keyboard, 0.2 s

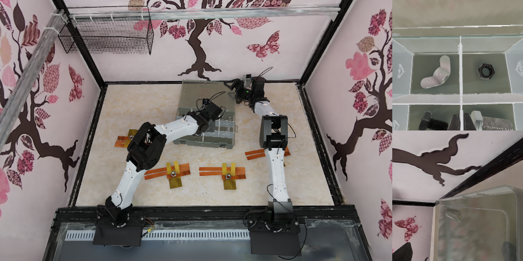R 155 933 846, -76 26 59, 35 94 3, 85. L 24 937 624, 6 81 59, 99 1 -11, 2. Camera 995, -2 85 53, 100 2 0

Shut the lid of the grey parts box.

R> a1 r15 s2 i3 q1 l2 L> x2
